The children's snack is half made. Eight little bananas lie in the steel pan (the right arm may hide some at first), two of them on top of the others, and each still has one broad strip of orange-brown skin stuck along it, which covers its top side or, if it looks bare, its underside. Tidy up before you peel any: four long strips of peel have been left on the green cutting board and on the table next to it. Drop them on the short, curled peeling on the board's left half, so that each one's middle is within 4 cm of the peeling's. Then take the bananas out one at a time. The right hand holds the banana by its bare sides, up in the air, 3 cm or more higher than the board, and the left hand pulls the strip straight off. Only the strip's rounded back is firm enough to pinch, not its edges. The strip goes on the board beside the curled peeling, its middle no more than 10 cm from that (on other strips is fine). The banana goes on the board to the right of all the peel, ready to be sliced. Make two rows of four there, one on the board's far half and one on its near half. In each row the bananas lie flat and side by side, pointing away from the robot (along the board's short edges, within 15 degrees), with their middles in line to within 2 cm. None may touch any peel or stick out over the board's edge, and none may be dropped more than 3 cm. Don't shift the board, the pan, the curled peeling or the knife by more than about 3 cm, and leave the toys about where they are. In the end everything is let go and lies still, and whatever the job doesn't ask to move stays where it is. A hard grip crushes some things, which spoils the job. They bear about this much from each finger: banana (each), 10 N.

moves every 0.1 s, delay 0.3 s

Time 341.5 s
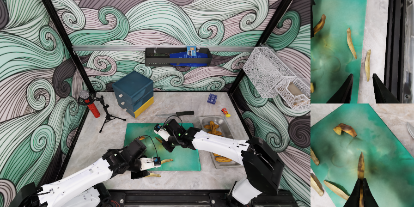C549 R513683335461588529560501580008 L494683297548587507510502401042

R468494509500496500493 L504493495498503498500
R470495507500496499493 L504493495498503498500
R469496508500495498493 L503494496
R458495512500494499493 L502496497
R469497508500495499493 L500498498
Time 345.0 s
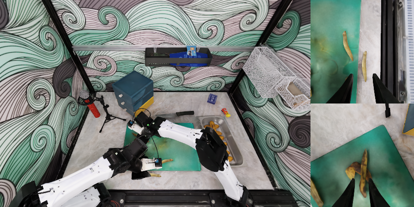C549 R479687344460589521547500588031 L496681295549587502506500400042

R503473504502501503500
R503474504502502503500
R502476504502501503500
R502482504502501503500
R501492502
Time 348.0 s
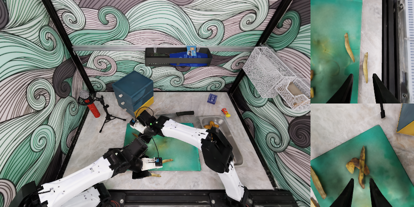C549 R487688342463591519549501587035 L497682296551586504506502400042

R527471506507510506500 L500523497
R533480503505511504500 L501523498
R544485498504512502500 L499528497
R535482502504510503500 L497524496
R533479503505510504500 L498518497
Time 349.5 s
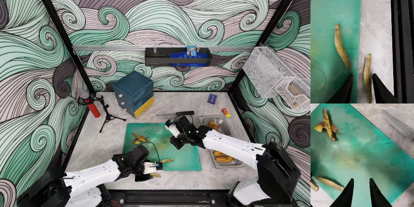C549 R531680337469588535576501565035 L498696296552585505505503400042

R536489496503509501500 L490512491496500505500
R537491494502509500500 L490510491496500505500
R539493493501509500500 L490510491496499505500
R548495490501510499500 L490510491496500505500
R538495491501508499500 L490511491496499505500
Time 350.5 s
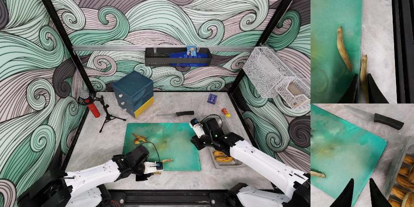C549 R560676336477586546590500544036 L499695296555583505504503400000

R535498487499505499500 L488509495497499506500
R542499486499506499500 L488510495497499506500
R533498487499505499500 L488510495497499506500
R531498486499504500500 L488509495497499506500
R532499486499504500500 L488509495497499506500
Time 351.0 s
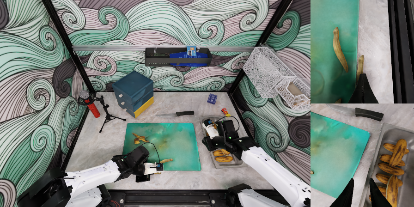C549 R577675334484586549595500531036 L500696296555583505504503400000

R540499485499506500500 L488509495497499506500
R529499487500503500500 L488510495497499506500
R523499487500501500500 L488501496497499506500
R522499487499501500500 L487493497497499506500
R515499489 L486480500497498507500
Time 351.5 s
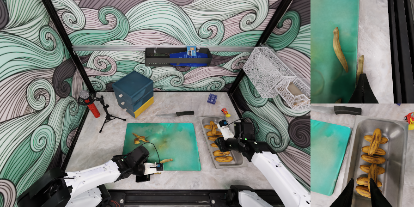C549 R592674332490586551598500520036 L500696296555583505504503400000

R507499491 L486467507498497505500
R498498494500497500500 L492460513501498502500
R496497495500497501500 L496456526503498498500
R497497495 L495459532504499497500
R497497495 L496467529503500497500
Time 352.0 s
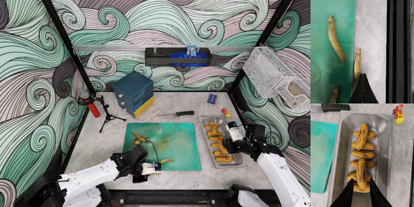C549 R600675330492586550599500516036 L494692295547588501507497400000

R497497496 L496475531503502496500
R498497498 L495482536503502495500
L494484541504502495500
L496482545506502494500
L497481548507503493500
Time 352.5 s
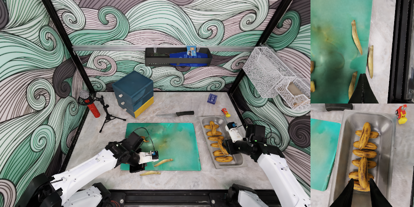C549 R599674329490586550598501518036 L490685304545589502512496401000

L497481548507503493500
L495482549507503493500
L495482550507503494500
L494482548507502494500
L494484549507502494500
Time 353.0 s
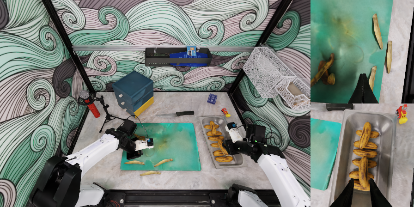C549 R598674328490586550598501518036 L484685319544590502516494401000

L492486549507502494500
L494486542507502495500
L497493534507502495500
L500499526506502495500
L502503521506502495500
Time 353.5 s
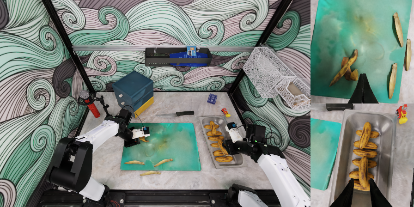C549 R598674328490586550598501518036 L479686335545589503517495402000

L503502520507501495500
L504495519509501495500
L504491516508501495500
L504490514507501495532
L503490513506501495532
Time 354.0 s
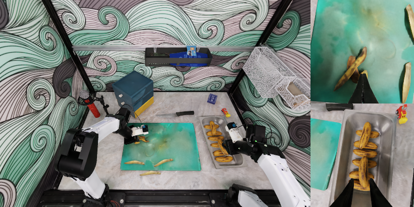C549 R598674328490586550598501518036 L477691339545589503516495401000

L503490512505501495521
L503490511505501496500
L503491510504500496500
L503491509504500497500
L505485505503500499511
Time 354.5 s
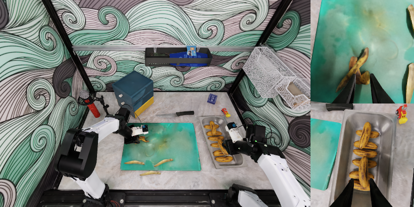C549 R598674328490586550598501518036 L477690340547588504516496401031

L507478501502499502511
L517477489500497506506
L525478477499495511500
L525483473498495513500
L522489472496492515500
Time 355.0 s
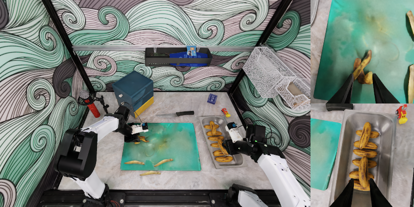C549 R598674328490586550598501518036 L479686342549587507516499401041

L519495474496489517500
L520495474496488518500
L523493472498488519500
L522492474499487519500
L520495474499486519500
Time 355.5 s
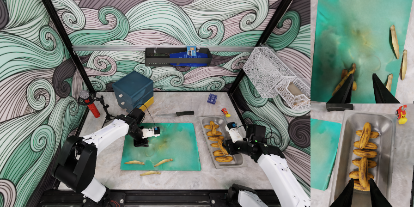C549 R598674329490586550598501518036 L494683330536593503516497401042

L518498476498486519500
L513502478497486519500
L509502481498487518500
L505500484499489516500
L502500487500491513500
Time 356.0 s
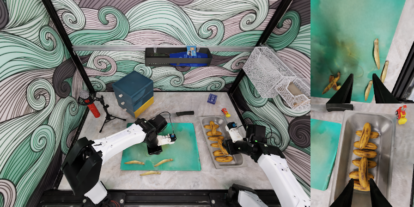C549 R598674329490586550598501518036 L508679319520598501523497403042

L500500490501492512500
L498500492501493511500
L498500493502495510500
L499500494502496509500
L499500494502496508500
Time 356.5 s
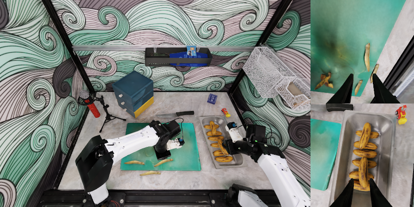C549 R598674329490586550598501518036 L512679314510600499530496405042

L499500495502496508500
L498501496502497508500
L496501497502497507500
L495501499502498507500
L494501500503498506500
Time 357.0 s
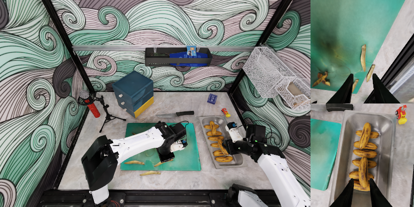C549 R598674329490586550598501518036 L515679311505600498533497406042

L494501501503499505500
L494501500503499505500
L494501500503499505500
L495501500502499504500
L496501501502499503500
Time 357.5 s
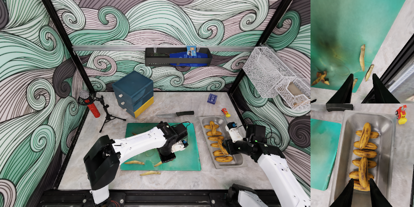C549 R598674329490586550598501518036 L515679311503600498534497406042

L497501501
hold
hold
hold
hold
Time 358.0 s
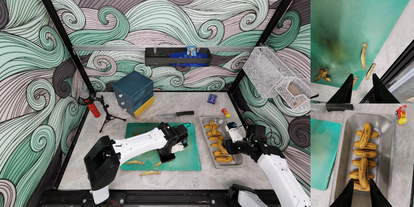C549 R598674329490586550598501518036 L514679311499600501536501407042

R500500499 L500507499
R500500499501499500500 L500513499
R499500498 L501525499499502500500
R498500498502498500500 L501535499
R498500498 L502540500
R498501498 L504540501
R498502497 L506530502501502497500
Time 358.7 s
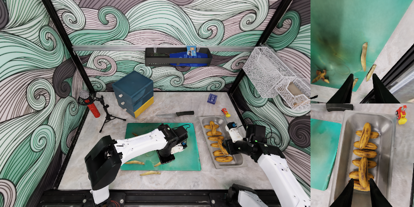C549 R599674329490586551598500518036 L513684310498600500536501407042

R497503497 L508521503502502496500
R498503497 L508510503502502496500
R498504497 L506505502501502497500
R499504497 L503503501
R499502498 L501503500
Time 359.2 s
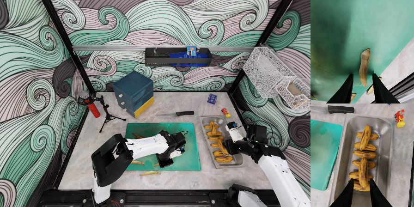C549 R598673329490585552598500519036 L513696310497600500535501406042

L501503500
L501503500
L500503499500501499460
L499502499500501500460
L499501499500500500480
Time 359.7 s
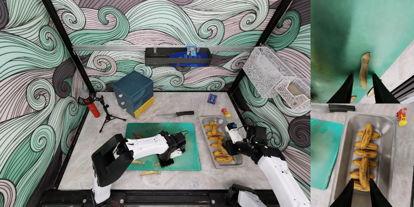C549 R598674328489585552598500520036 L514696311499600500535501406042

L500501499500500500486
L500501499500500500486
L500500499500500500486
L499492500
L497484501500502500490
L493470505500505500490
L488457510500508500490
L489452512501509498490
